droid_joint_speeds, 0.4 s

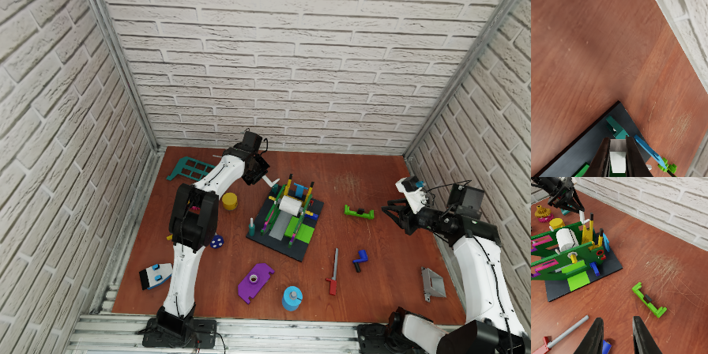R joints -20 65 58 -45 -47 -43, 304 -282 250, 64 54 -55, 64 -77 -1, 28. L joints -19 128 109 -39 9 -60, 518 93 111, 43 -33 -84, 49 -70 52, 14. Camera -111 93 905, 61 -2 -79, 2 -100 4

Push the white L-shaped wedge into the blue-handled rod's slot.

[0.00, 0.00, 0.00, 0.00, 0.00, 0.00, 0.69, 0.00, 0.01, 0.03, -0.03, 0.00, 0.01, 1.00]
